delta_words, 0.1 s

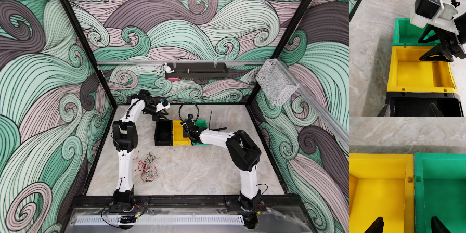R 95 807 561, -3 70 71, 100 0 4, 54. L -57 711 599, 80 59 2, 4 -1 -100, 44. Camera 880, 0 76 64, 100 0 0

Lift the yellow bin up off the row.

R right 5 down 7 away 12 tipaway 1 tipleft 1 open 1 L right 0 close 1
